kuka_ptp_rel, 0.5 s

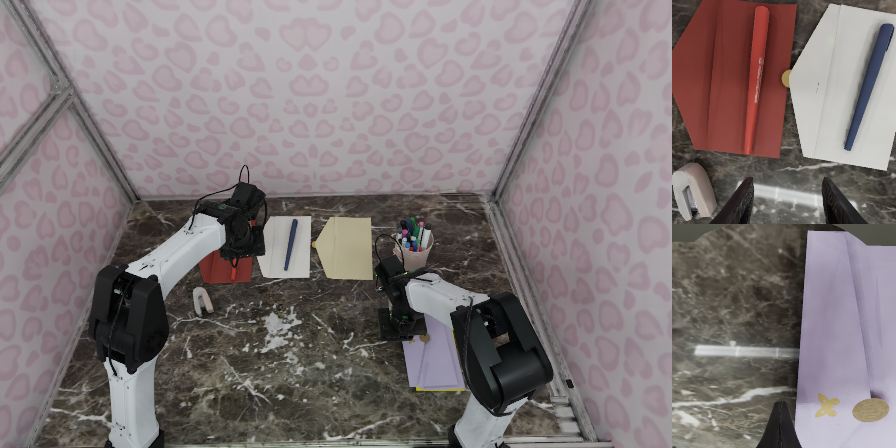R joints 20 99 55 -45 0 19, 268 -208 25, 1 -1 -100, 2 -100 1, 0. L joints -21 119 102 -53 -12 -29, 463 161 119, 38 8 -92, 17 -99 -1, 50. Camera -106 -57 917, 63 -1 -78, -2 -100 0

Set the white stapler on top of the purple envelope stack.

R: PTP_REL {A1 -2.26, A2 -0.80, A3 -0.95, A4 0.21, A5 -0.12, A6 -2.07}
L: PTP_REL {A1 4.58, A2 -7.51, A3 -11.50, A4 1.18, A5 1.23, A6 -1.45}
L: GRIP(64.5)
